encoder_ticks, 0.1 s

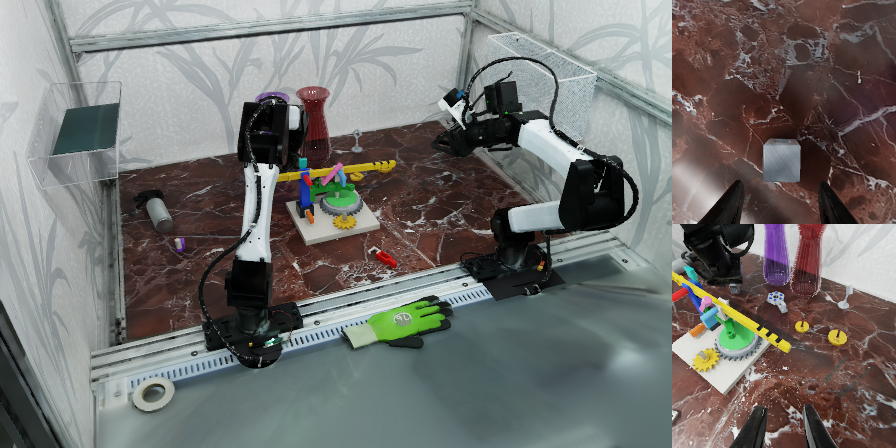R joints -2 39 37 -31 -33 -20, 245 -224 220, 72 52 -46, 59 -81 0, 25. L joints -26 132 107 -53 -28 -64, 476 158 49, 37 34 -87, 66 -75 -1, 49. Camera -805 397 861, 76 -26 -60, -32 -95 0
2027,2489,2470,1692,1672,1821,25,1753,3545,3268,1444,1730,1316,49

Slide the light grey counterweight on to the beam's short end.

2027,2489,2470,1692,1672,1821,26,1764,3559,3258,1478,1734,1333,50
